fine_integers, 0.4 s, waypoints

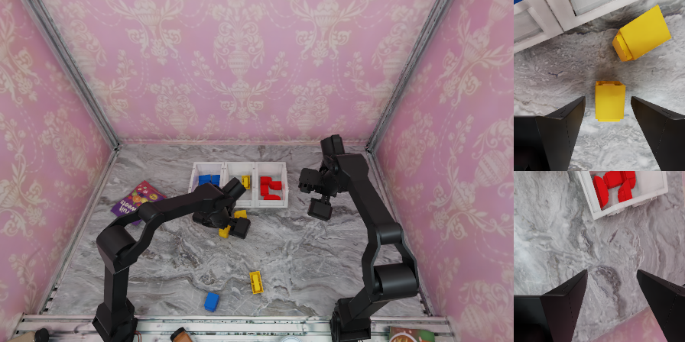R 354 -260 178, 32 7 -95, 90 -32 28, 59. L 308 47 30, 13 -5 -99, -34 -94 0, 54. Camera -121 -64 880, 63 0 -78, 1 -100 0
35412,-25985,17779,24094,17478,4586,5947,30807,4702,3042,30582,-5422,2089,5435

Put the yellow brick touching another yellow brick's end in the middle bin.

34859,-26534,18142,24202,17341,4719,5946,30814,4604,2624,30535,-5417,2059,5384
